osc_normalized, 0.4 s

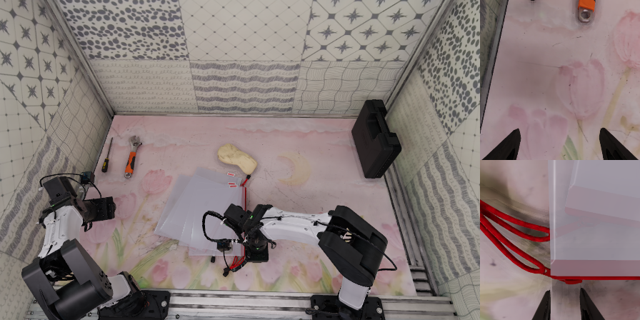R 152 -45 21, -2 2 -100, 100 3 -2, 25. L 259 450 90, 48 7 -87, 17 -99 1, 74. Camera -122 -17 946, 56 3 -83, 3 -100 -1

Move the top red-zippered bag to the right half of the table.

[0.002, 0.073, 0.001, 0.003, -0.005, 0.012, 0.70, 0.000, 0.000, 0.000, 0.000, 0.000, 0.000, -0.57]
